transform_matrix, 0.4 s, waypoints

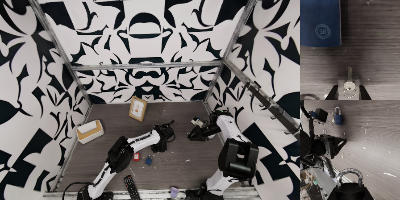R 280 -271 172, 0 70 -71, -1 -71 -70, 31. L 263 -68 19, -1 1 -100, 1 -100 -1, 29. Camera -62 -17 877, 70 0 -72, -2 -100 -2
right matrix: 1.000 -0.013 -0.004 0.280 -0.006 -0.710 0.705 -0.271 -0.012 -0.704 -0.710 0.172; gripper: 0.031
left matrix: 1.000 0.015 -0.013 0.263 0.015 -1.000 0.012 -0.068 -0.013 -0.012 -1.000 0.019; gripper: 0.029

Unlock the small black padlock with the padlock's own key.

right matrix: 1.000 -0.014 -0.004 0.280 -0.007 -0.709 0.706 -0.271 -0.013 -0.705 -0.709 0.172; gripper: 0.000
left matrix: 1.000 0.011 -0.013 0.264 0.012 -1.000 0.012 -0.068 -0.013 -0.013 -1.000 0.009
